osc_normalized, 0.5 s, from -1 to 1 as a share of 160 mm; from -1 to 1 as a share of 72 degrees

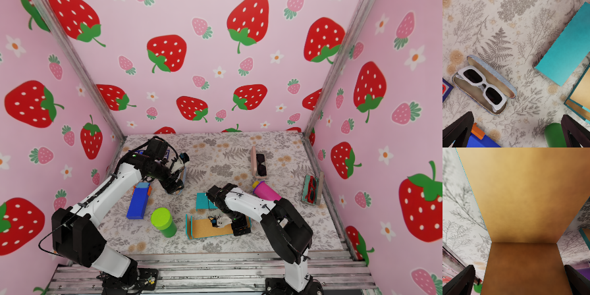R 229 -124 51, 6 -37 -93, 98 20 -2, 96. L 346 176 180, 31 -28 -91, -76 -64 -6, 96. Camera -77 -64 900, 64 6 -76, 7 -100 -2

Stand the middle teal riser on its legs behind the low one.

[-0.006, -0.005, -0.006, -0.001, 0.001, -0.001, -1.00, 0.000, 0.000, 0.000, 0.000, 0.000, 0.000, -1.00]
